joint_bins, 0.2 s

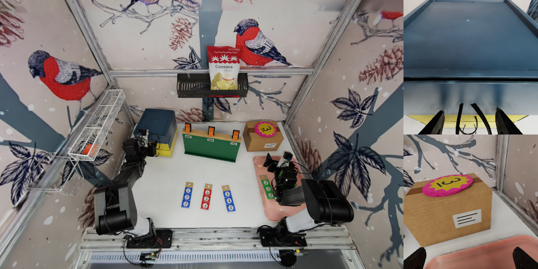R joints -4 89 11 70 8 6, 362 -353 127, 97 -20 -15, -22 -97 -9, 96. L joints 13 85 44 17 20 8, 436 345 176, 91 -14 -40, -15 -99 1, 53. Camera -116 61 899, 64 0 -77, -1 -100 -1

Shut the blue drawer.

128 128 128 128 128 128 255 128 127 127 130 129 128 142
